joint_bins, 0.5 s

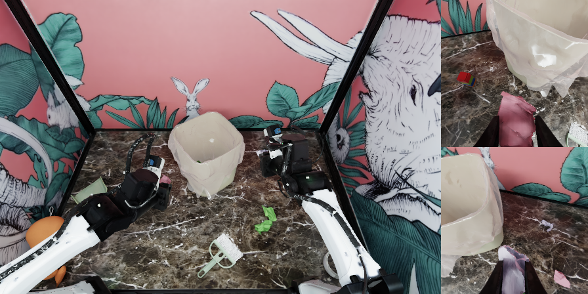R joints 11 73 68 -30 -7 -2, 379 -208 273, 77 28 -57, 31 -95 -4, 22. L joints -42 66 61 -36 -20 -19, 286 118 241, 73 -23 -64, -27 -96 3, 37. Camera -104 -57 912, 63 -1 -78, -1 -100 0

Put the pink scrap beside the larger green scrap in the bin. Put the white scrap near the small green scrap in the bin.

153 173 201 93 150 142 41 151 181 198 115 162 156 82
